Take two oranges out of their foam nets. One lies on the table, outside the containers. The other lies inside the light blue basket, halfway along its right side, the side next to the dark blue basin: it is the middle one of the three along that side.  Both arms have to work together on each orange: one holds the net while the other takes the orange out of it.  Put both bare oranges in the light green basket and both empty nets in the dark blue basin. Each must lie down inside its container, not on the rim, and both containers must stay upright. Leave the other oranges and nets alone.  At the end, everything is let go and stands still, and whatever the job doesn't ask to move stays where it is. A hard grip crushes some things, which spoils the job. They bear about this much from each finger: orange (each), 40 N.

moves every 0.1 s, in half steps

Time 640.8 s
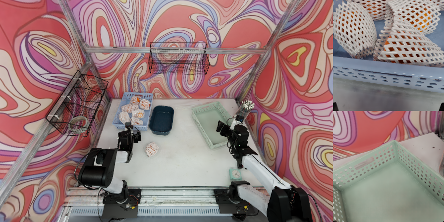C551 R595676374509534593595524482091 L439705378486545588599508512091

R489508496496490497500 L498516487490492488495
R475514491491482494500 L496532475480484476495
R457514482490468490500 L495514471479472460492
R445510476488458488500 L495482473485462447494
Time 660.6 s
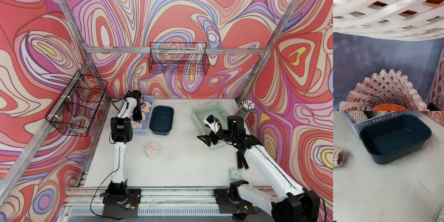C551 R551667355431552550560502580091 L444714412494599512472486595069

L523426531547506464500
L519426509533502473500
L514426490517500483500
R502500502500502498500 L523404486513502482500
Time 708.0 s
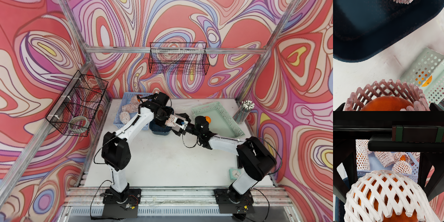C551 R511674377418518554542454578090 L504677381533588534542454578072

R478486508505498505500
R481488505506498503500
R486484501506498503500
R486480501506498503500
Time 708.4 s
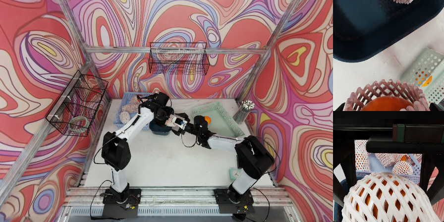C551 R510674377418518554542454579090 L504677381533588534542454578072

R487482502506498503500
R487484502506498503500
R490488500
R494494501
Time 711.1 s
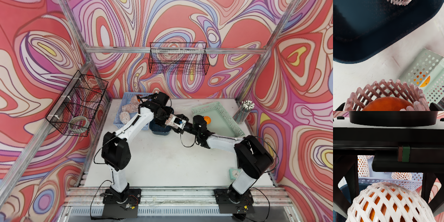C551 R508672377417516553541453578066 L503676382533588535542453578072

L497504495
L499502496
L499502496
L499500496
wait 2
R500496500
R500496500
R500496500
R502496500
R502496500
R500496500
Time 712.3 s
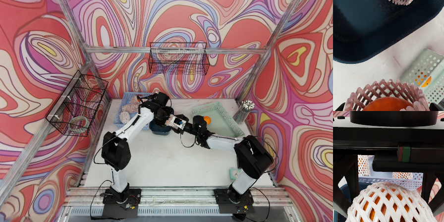C551 R508673377417516553541453578066 L503677382533588535542453578072

R500496500
R500496500
R500496502
R500496500
R500496500
R500496500
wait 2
R500496500
R500496500500500500516
R500496500500500500516
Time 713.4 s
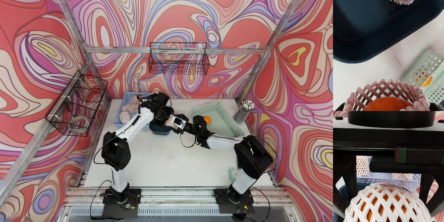C551 R508672377417515553541453578076 L503677381533588533542455579072

R495498507500500500511
R488502512 L503494507
R486502512 L503494507
R487502514 L503494507
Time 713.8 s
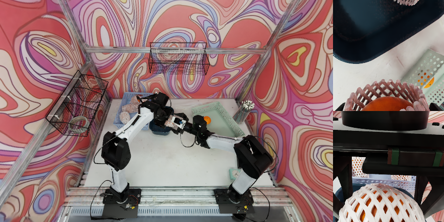C551 R507672378417515553542453578081 L503677381532589533542455579072

R492504513 L503494505
R492504511 L503496505
R492504511498500500495 L503496505
R492504511498500500495 L503496505
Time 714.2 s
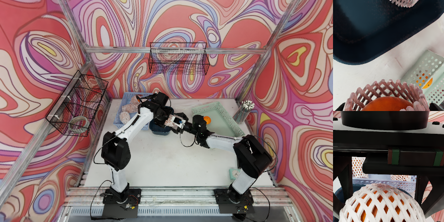C551 R507672378417515554542453578078 L502677382532588535541454579072

R492504509498500500489 L504498501
R495504505498500500489 L505500495
R498504502498500500489 L506500491
R500502502498502500489 L506502487
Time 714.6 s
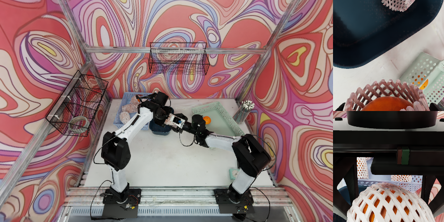C551 R506672379417515553541453578066 L502676383532587537541452578072

R502502502498502500489 L504504487
R502502502498502500495 L506502487
R502502502498502500495 L506502489
R502502502498502500495 L506502491
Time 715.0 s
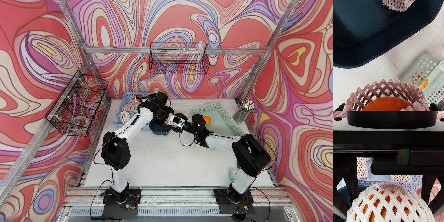C551 R506672379417515553541453578066 L502676383532587537541452578072

R502502502500502500505 L506502491
L506502489
L506502489
L506502489
L506502489
L506502491
L506502489
R505502493491504504500 L506502489
R511502486484506509500 L506502491
R515502482474508518500 L506502489
R522500480467510523500 L508500491
R528498481488506510500 L510500492
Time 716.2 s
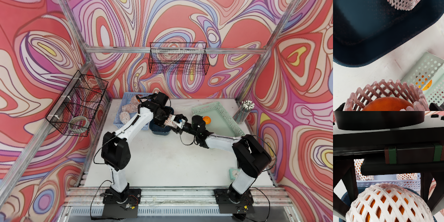C551 R506673377416515553544462581066 L502677382531588535541454579072

R528494483509502494500 L509498497
R528492483530496481500 L505496505
R528492483544492469500 L501496506
R530492481544490469500 L499498506
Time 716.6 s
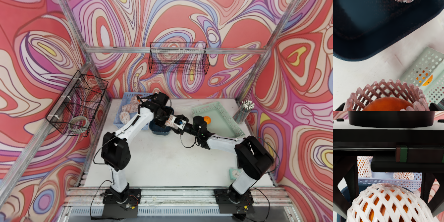C551 R508672376417516553541452578066 L504677381534588533542454578072

R530494479540490471500 L495500507
R531494477516494489500 L493502507
R531494475497500504500 L488504510501496504490
R529494475486502512500 L484504511503494507490
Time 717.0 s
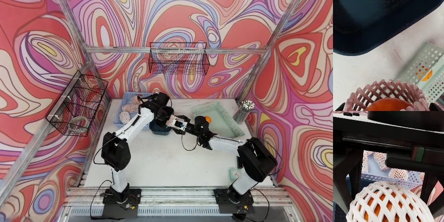C551 R510672375417516553537444574066 L505676380536587532542454578072

R527494474479504516500 L484504511503494507490
R524496480483502513500 L486504512503494507490
R521496484488502510500 L485502514503494507490
R519494485492502509500 L483502515505494505490
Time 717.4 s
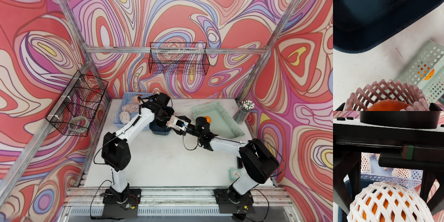C551 R511672374417516553540450577066 L506676379536588531543454578072

R519494487495502507500 L483502515505494505490
R519494487495500505500 L485502516505494505490
R521494487 L485502514503494505490
R519496487 L483502515503494505490
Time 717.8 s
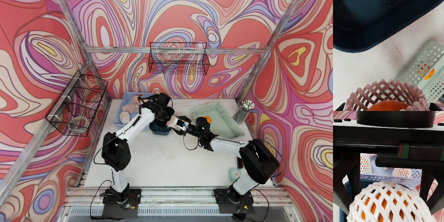C551 R511672373417516553541452578066 L506676379536588531543454578072

R516496489 L483502515503494505490
R516496489 L483502515503494505490
R516496489512496492500 L483502515503494505490
R517494487525492484500 L483502515503494505490
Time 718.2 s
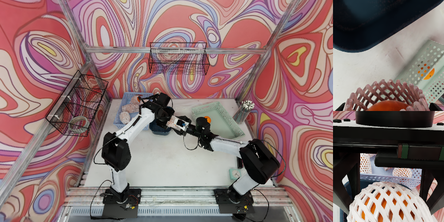C551 R511672374417516553541452578066 L506676379537588531543454578072

R519496487535490476500 L483502515503494505490
R519496485544488469500 L481504515503494505490
R517498483521492484500 L477506512501494506490
R516500479498496500500 L474510510499492508490
